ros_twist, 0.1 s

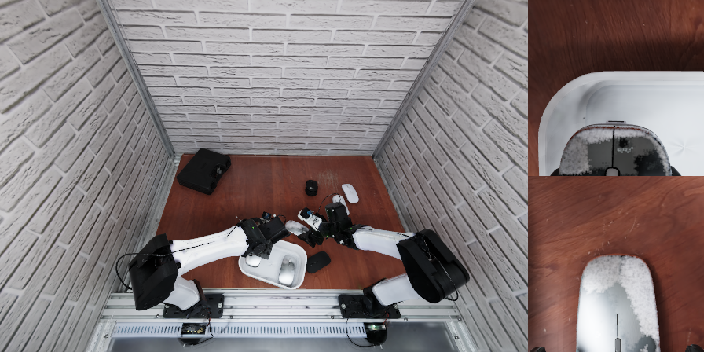R 277 -106 49, 36 62 -70, 86 -50 0, 79. L 185 89 97, 32 -2 -95, -30 -95 -8, 56. Camera -111 83 882, 63 -2 -78, 0 -100 2

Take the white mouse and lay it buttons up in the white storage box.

right_twist: {linear: {x: -0.003, y: -0.003, z: -0.003}, angular: {x: 0.00, y: 0.00, z: 0.00}}
right_gripper: {position: 0.079}
left_twist: {linear: {x: 0.002, y: -0.006, z: -0.019}, angular: {x: 0.00, y: 0.00, z: 0.00}}
left_gripper: {position: 0.040}
